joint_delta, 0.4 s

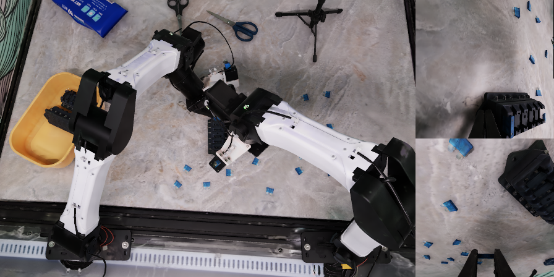R joints 47 103 73 -58 13 -86, 255 -85 70, 21 -12 -97, 72 69 7, 17. L joints -27 140 108 -67 45 49, 331 0 19, -41 -57 -71, -81 -12 57, 0. Camera -2 -5 845, 31 3 -95, 1 -100 -3

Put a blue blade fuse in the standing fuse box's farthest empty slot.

R490403436590465673485 L502514495510465502500
